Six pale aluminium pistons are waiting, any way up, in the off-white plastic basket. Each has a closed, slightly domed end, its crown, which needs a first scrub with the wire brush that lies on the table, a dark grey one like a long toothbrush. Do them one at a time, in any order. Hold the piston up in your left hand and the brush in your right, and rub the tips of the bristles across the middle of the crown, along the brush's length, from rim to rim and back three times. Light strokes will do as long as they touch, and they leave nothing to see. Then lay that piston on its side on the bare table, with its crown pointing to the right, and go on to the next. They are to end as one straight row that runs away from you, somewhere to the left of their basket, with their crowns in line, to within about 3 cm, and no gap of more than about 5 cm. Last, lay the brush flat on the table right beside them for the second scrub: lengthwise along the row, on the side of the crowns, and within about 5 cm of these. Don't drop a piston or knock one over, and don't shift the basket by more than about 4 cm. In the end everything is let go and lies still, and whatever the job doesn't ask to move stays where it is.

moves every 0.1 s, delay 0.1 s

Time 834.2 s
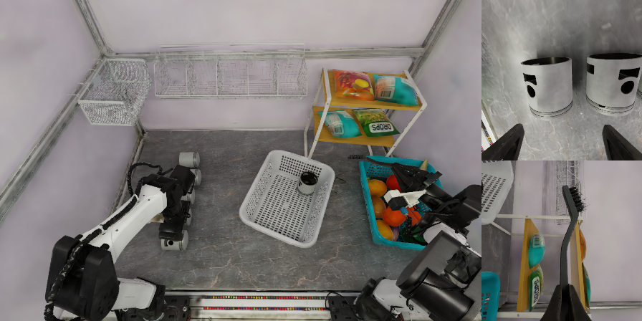C551 R607645361446498584499400497008 L445691334490599507509494599077

L534484511499510506500
L534483514501511505500
L535483516502512505500
L525487511502509504500
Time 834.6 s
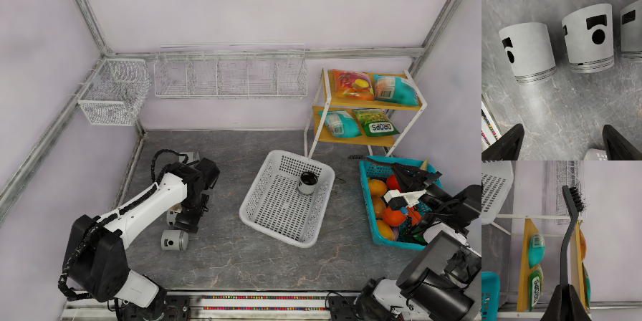C551 R607645361446498584499400497008 L457686339487599508524495597077

L525487511502510505500
L527487512502511505500
L535484516503514506500
L526488512502511504500
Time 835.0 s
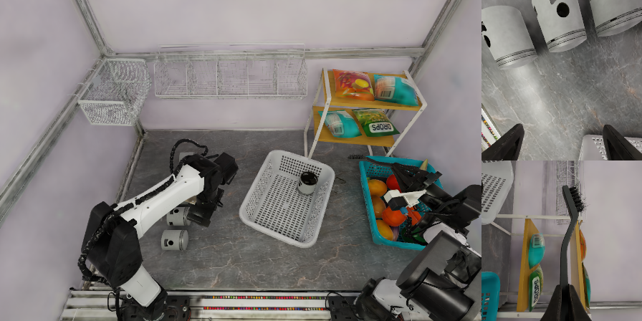C551 R607645361446498584499400497008 L467682344484598512535494593077

L525491511502512505500
L527492512503514505500
L533492515504516505500
L538494516505519504500
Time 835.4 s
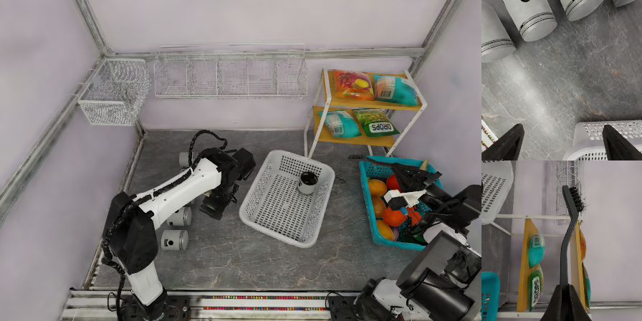C551 R607645361446498584499400497008 L477680349483597517547493588077

L538496517506519504500
L534496516506518504500
L536497517507519504505
L538496519507520503505
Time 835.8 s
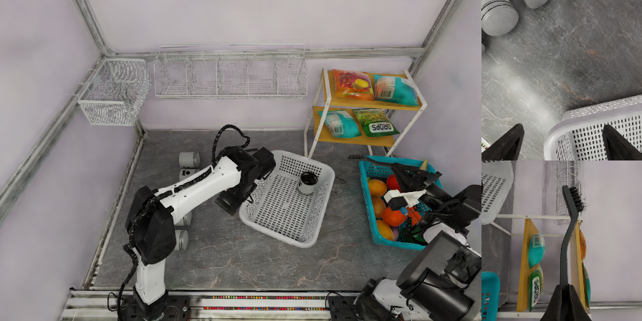C551 R607645361446498584499400497008 L489679353484596524562491578078

L537496519507518503500
L540496520508519502500
L542496520508520502500
L539496519508519502500
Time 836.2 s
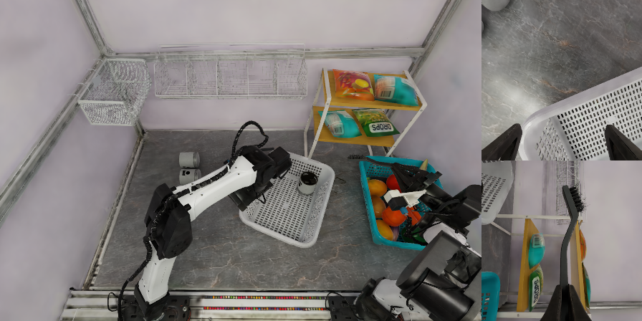C551 R607645361446498584499400497008 L500679359486594531576490565081

L542496520509520502500
L542496520509521503500
L540496519509519502500
L541497520510521502500
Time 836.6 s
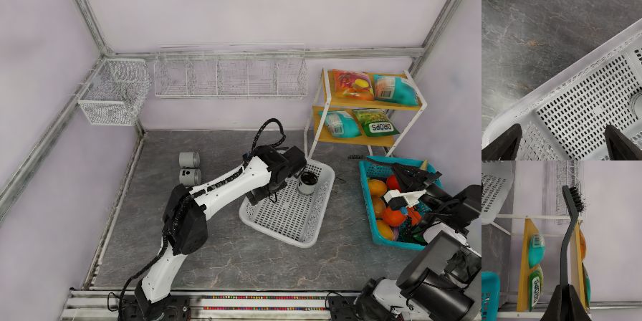C551 R607645361446498584499400497008 L512679364490592539587489548081

L542498521511523502500
L544498524512526501500
L545499524513528501500
L544499524514529501500
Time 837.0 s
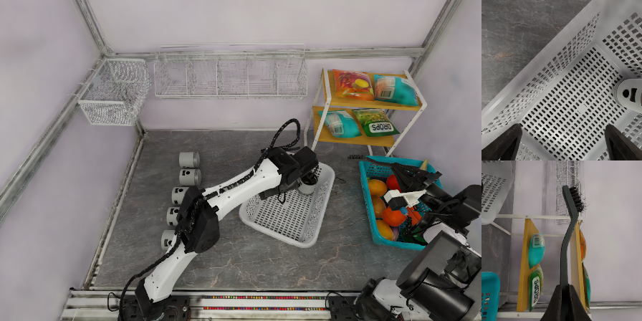C551 R607645361446498584499400497008 L523681369497589546596490528081

L546497525515529500500
L548497525516529499500
L549498525516529499500
L550499524516530499500
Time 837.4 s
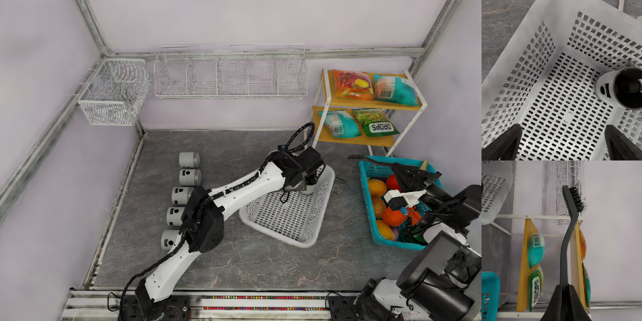C551 R607645361446498584499400497008 L533683376508584553600491500081

L550500523515530498500
L550499522514529498500
L548498520513527497500
L542495517511523496500
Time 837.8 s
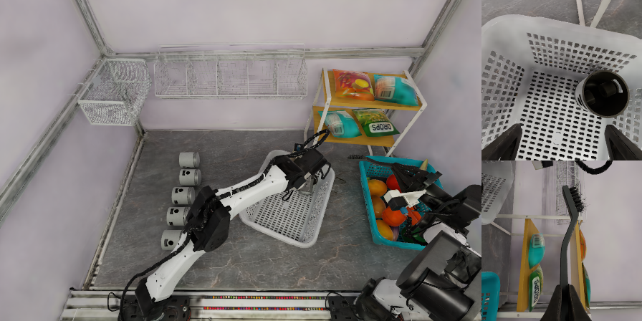C551 R607645361446498584499400497008 L543686381520580557596496473081

L539488516511520494500
L537482515510517492500
L535481514510515492500
L531483513509513492500
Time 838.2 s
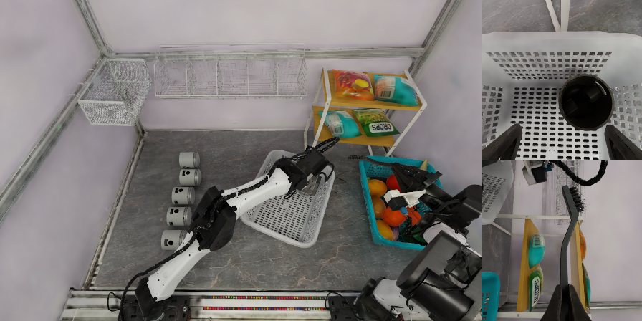C551 R607645361446498584499400497008 L551689383528577557590500455081

L527486512508511493500
L523485511507508492500
L523484512507508492500
L523483511507508491500
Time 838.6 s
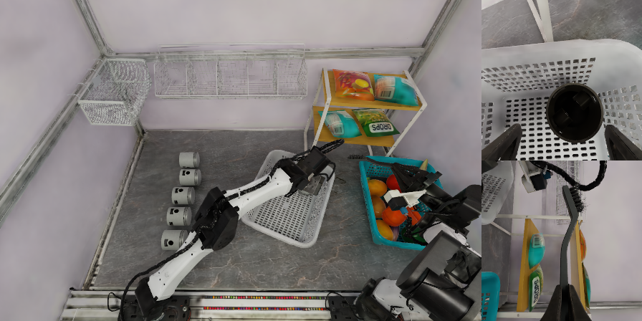C551 R607645361446498584499400497008 L554689385533576556585502447081

L524483512507508491500
L522483510506506491500
L520483509506504491500
L517482508505503492500
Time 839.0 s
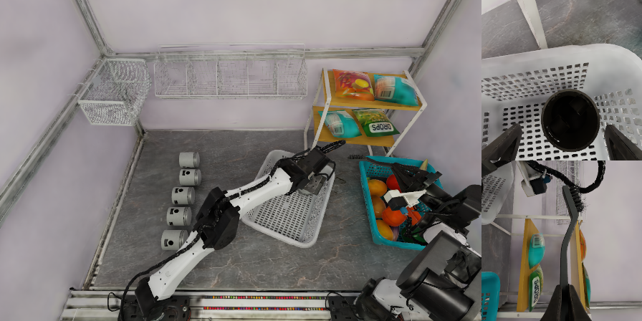C551 R607645361446498584499400497008 L556690386536575555582502443081

L516482507505503492500
L516482507505502491500
L514484506504502492500
L513485506504501492500
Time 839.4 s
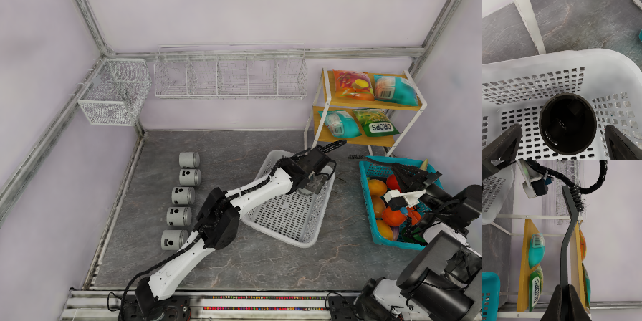C551 R607646361446498584499400497008 L558689386538574556581502442081

L510487505503501494500
L507490504503501496500
L504494502502500497500
L501499501
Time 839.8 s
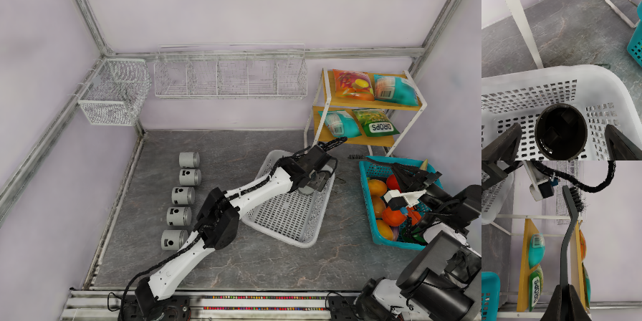C551 R607646361446498584499400497008 L561685387543570557581499441081

hold
L498503499
L497504498
L497504498
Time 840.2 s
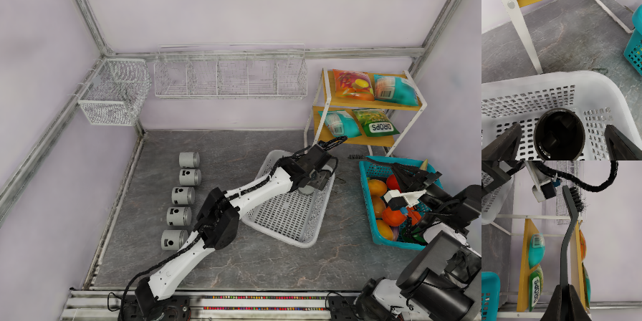C551 R607646361446498584499400497008 L561684388544569558581498441081

L498503498
L499498499
L499496500
L499496500
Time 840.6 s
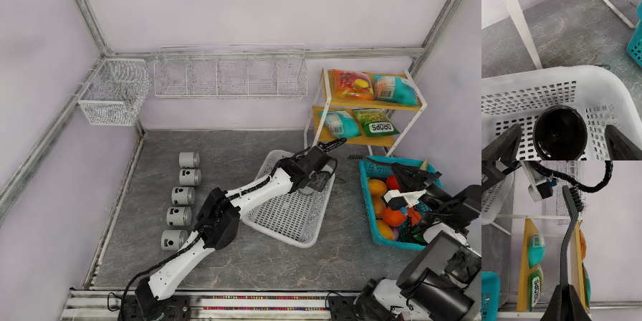C551 R607646361446498584499400497008 L561686388543570557581499441081

L499496500
L499500500
L498503500
L497511501
L498514502
L499503503
L502497505503500497500
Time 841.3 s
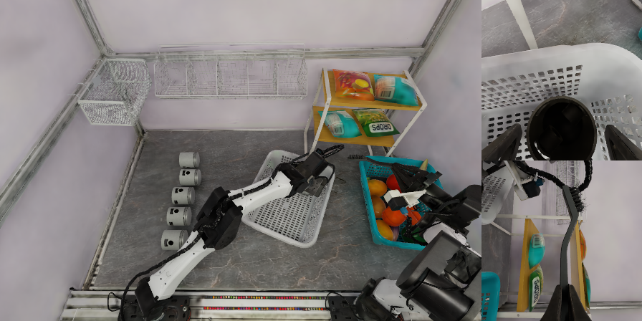C551 R607646361446498584499400497008 L559695387540573555581500441081

L503493505503500496500
L503495505503500496500
L501499503502500497500
L501499503502500497500
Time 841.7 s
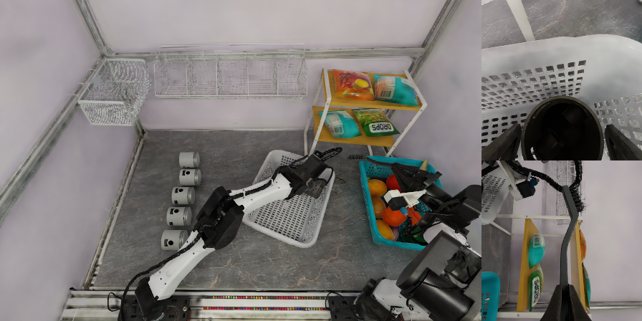C551 R607646361446498584499400497008 L559697387541572556581500441081

L502497503503500497500
L503496503503500497500
L503494503502500497500
L503494504502500497500
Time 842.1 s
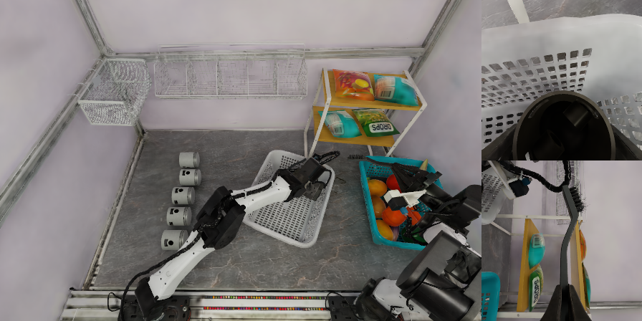C551 R607646361446498584499400497008 L559701387541572556581500441081

L502494503502500498500
L502494503
L501495502
L501495502
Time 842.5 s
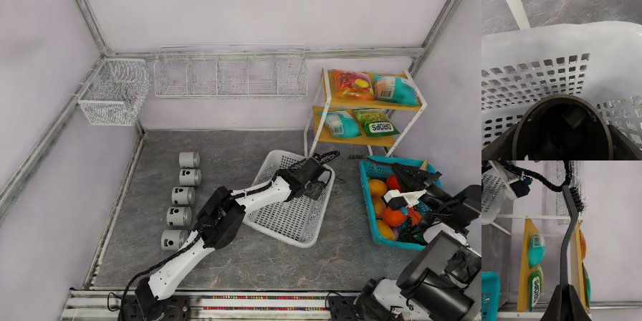C551 R607646361446498584499400497008 L560700387542571557581499441081

L501495502
L501496502
L501496502
L501496502
L500496501
L500497501
L500497501
L500497501
L500497500
L500498500
L500498500
L500498500
L500498500
L500498500
L500498500
L500498500
L500498500
L500498500500500499469
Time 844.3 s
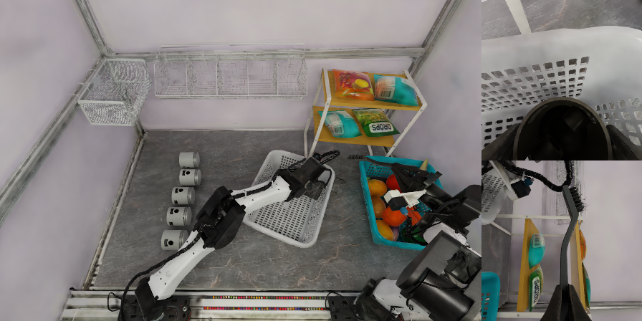C551 R607646361446498584499400497008 L560700388542571557581499441081

L500498500500500499469
L500498500500500500483
L500498500500500500487
L500498500500500500487
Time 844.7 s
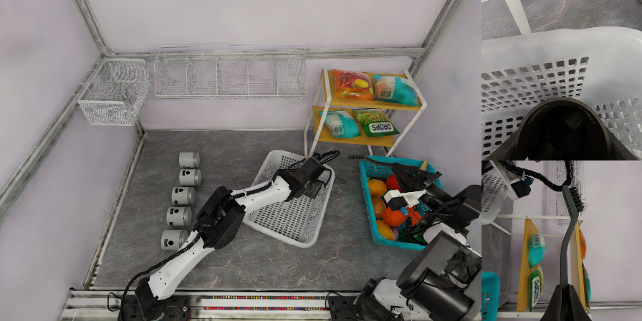C551 R607646361446498584499400497008 L560700388542570557581499441065

L500498500500500500487
L495493499500498499490
L490487498500497499490
L481476496500494498490
L475465496501490496490
L474460497502489495490
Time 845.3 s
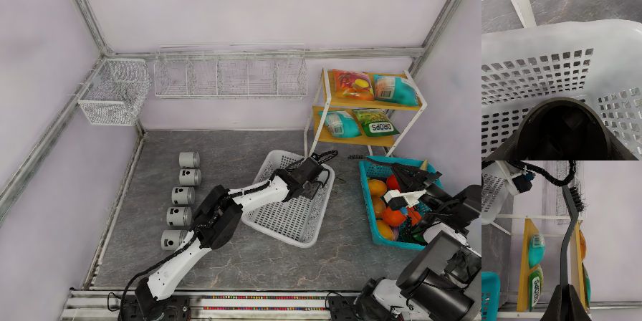C551 R607646361446498584499400497008 L556697386541572557582499442065

L473457498502488494490
L472461498501487495490
L470466497500486496490
L477479498499489498490
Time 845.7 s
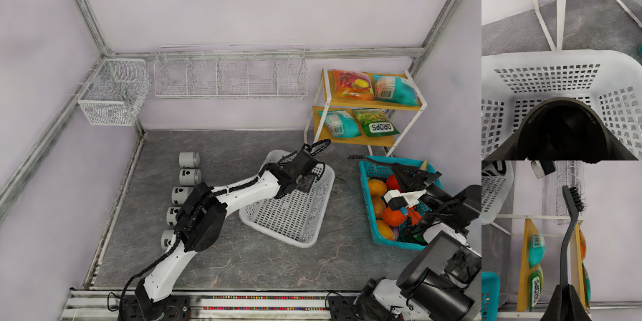C551 R607646361446498584499400497008 L548683385539568562587495451065

L475481497499489498490
L472480495499488498490
L467476493498486498490
L475479497499489498490
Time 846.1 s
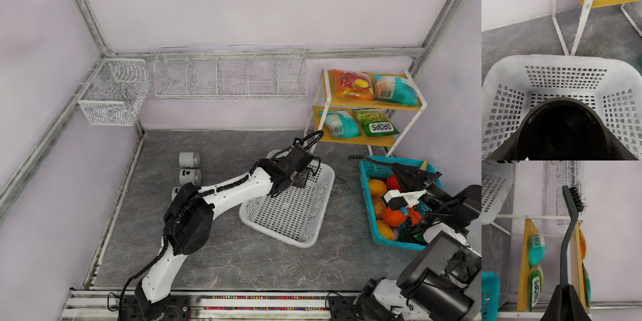C551 R607646361446498584499400497008 L541675383535568565591493459065

R495502500 L473477499500487497490
R489503501 L468482498499485497490
R486503502 L465486497498484498490
R477505505500499500493 L461484498498481498490
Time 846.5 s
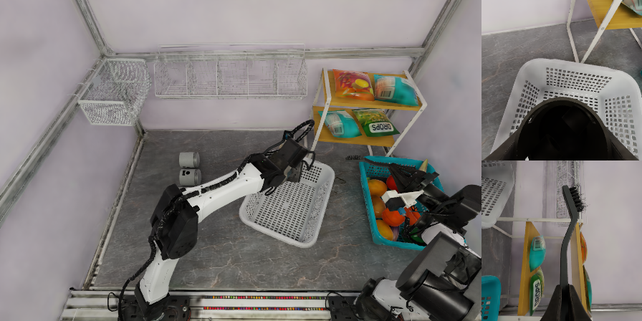C551 R605646361445498583499400497008 L533666382530566568594489469065

R470508507 L460483499498480497490
R466511508500500500493 L460486499498480497490
R466511509500501499493 L460488498498480498490
R468511511 L460490498498480498490
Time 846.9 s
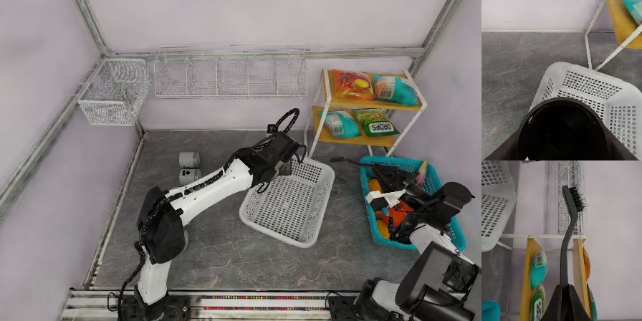C551 R593648363440498580500400497008 L522659382522566572597484485065

R466511511501503499493 L460491498497480498490
R478509509501503499493 L469496498498484499490
R479507510501504499493 L467495498498485500490
R476505511502503498493 L465492497499485499490
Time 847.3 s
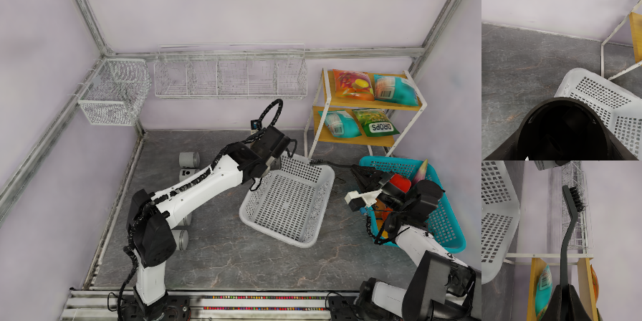C551 R581652365438499579500400499008 L512654381513566574598480501065

R466508511502502498493 L460490496499484499490
R476506508502502498493 L466493497499487500490
R478506510503504498493 L464494496499488501490
R476505512504504498493 L462497495498489501490
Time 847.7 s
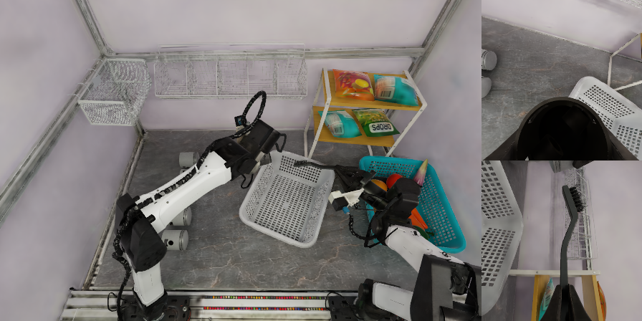C551 R569655367436500577500400500008 L502648380507566575596476512065

R466507512504502498493 L456497493498489501490
R477504510504502498493 L465498495498491501490
R479501511505503499493 L467497495499491501490
R475500512506503499493 L469498495498492501490
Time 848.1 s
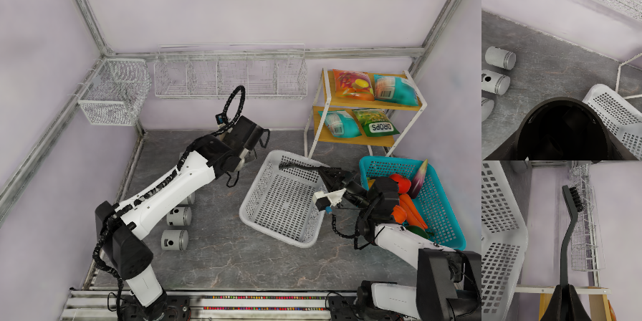C551 R558659369435502576499400502008 L490644379502565576594473520065

R465502512506502499493 L464500495497491501490
R475498510506502499493 L470502496498492502490
R477493512508503499493 L479503496498494502490
R474489514510503500493 L486506497497496502490
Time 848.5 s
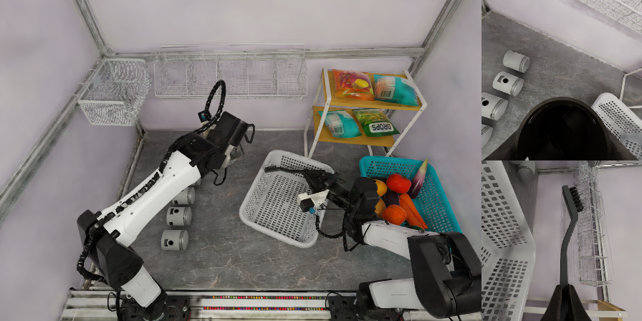C551 R548665370433506574498400506008 L480640378498565576592471527065

R464491516510501500493 L486507499497496502490
R473487514510501500493 L489509499497496502490
R475482515511501501493 L493509499497497502490
R471479515511500502493 L498509500497498502490
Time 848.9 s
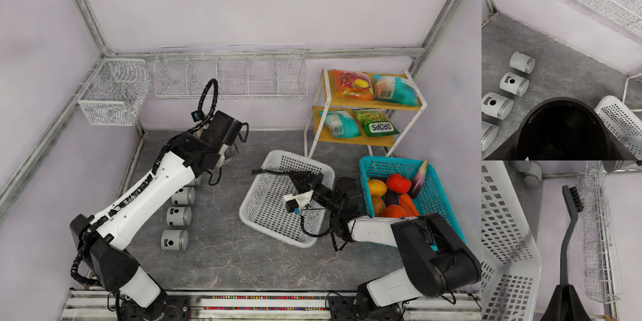C551 R537669372432508573496400507008 L476639377496565576591471529065

R462481516511498502493 L499510501497499502490
R469483512510498502493 L499510501497499502490
R475482511510498503493 L499510501497499502490
R477479511510498503493 L500510501497499502490
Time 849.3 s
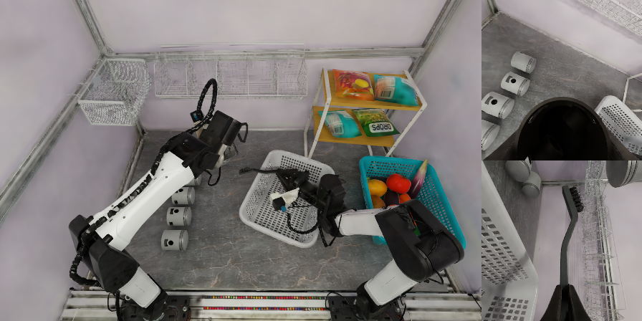C551 R526670374429507570495400505008 L476639377496565576591471530065

R475478511510497503493 L500509501498499502490
R475479509509496503493 L501508502
R481481508509497503493 L501507502
R485483507508498503493 L501506502
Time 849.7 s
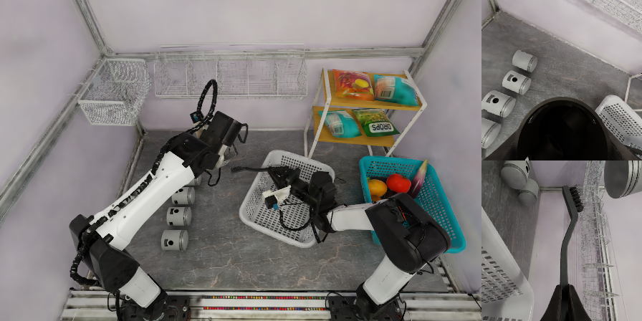C551 R519669376426506567495400503008 L476641376495566575591472530065

R487483506508498503493 L500503501
R488481506508498503493
R488480507508498503493
R488481507508498503493
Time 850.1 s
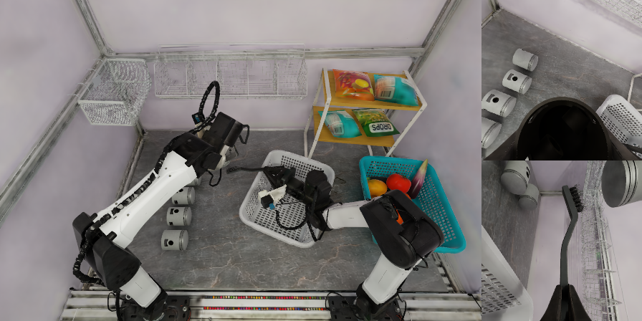C551 R516669377425505566495400503008 L476642377494567574591473531065

R488484506508498503493
R490485505507499503493
R493484505507499503493
R495481505508500503493
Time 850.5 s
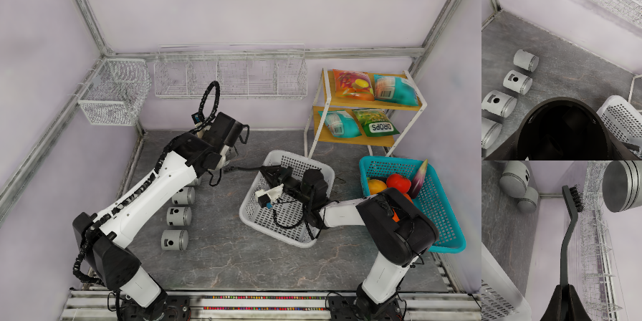C551 R514670377424505564495400503008 L476642377494567574591474531065

R497481506508500503493
R497482505508500503493
R497482505508500503493
R497482505508500503493
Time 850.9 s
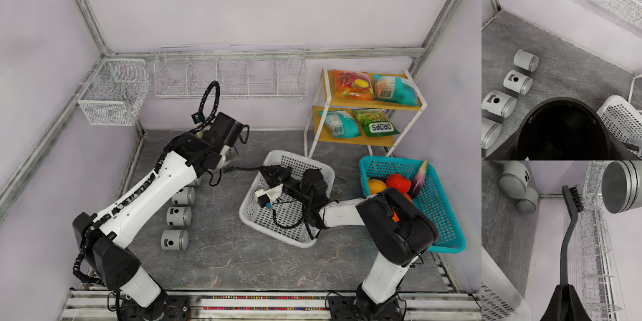C551 R513669377424505564496400502008 L476642377494567574591474531065

R497484505507500503493
R498489503505500502493
R499495501
hold
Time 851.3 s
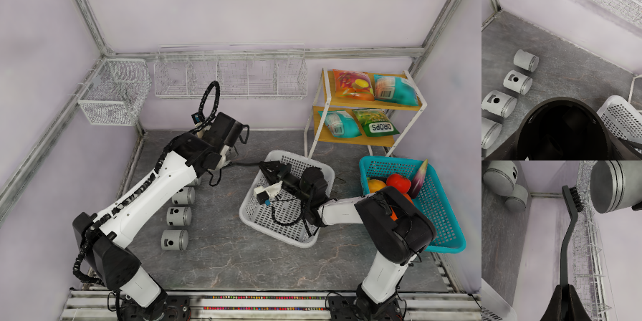C551 R512665379424499564498400496008 L476642377494567574591474531065

hold
hold
R500502500
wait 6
R500496499500500500493
R499490499501500501493
R508482498503501502493
R517474498505503503493
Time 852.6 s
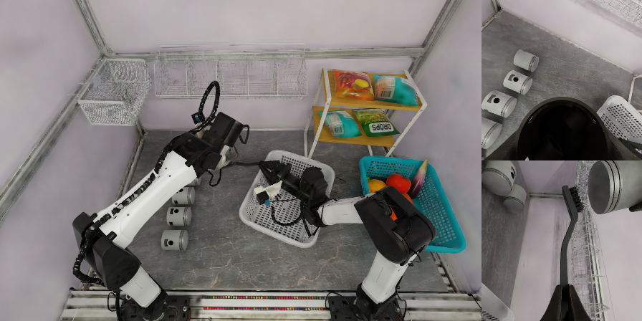C551 R512665379423498564498400495008 L476642377494567574591474531065

R524474497505504503493
R527478495504505502493
R515489496501502501493
R501494497
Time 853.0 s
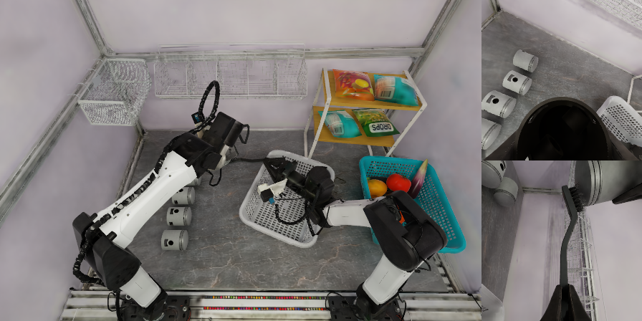C551 R516660378425495566499400491008 L476642377494566575591473531065

R482499499500496501493
R470502501500494501493
R458505503500492501493
R455505502500491501493
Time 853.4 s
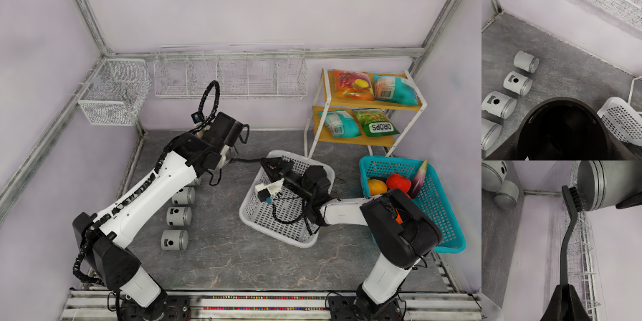C551 R511661379423495564499400492008 L476641377493566575591474532065

R472500501500494501493
R482498501501496501493
R486498501500497502493 L501501499
R495496500501498502493 L501501499
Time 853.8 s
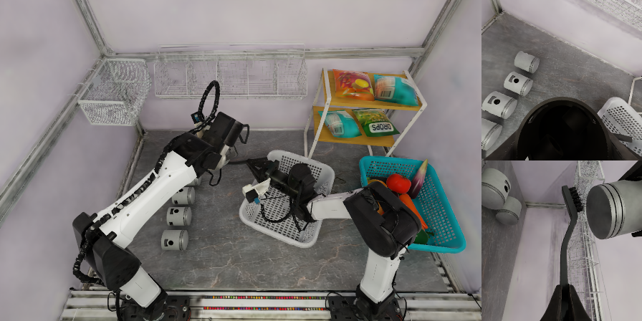C551 R502663380420496559499400492008 L475641377493566575591474532065

R504494498500500501493
R524490497500503501493
R537487495500506502493
R534486495501505502493
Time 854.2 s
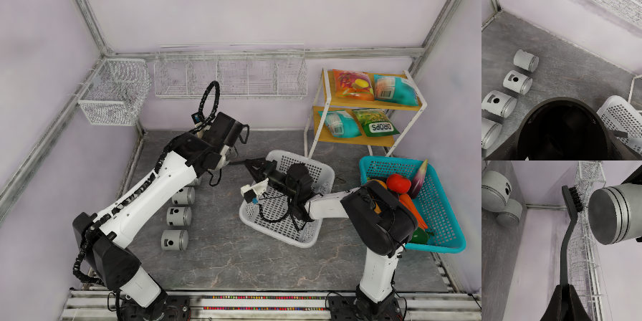C551 R502664380420497559499400493008 L476642377494567574591474531065

R537482495502506502493
R538483494502506502493
R538485493502506502493
R533485494502506502493
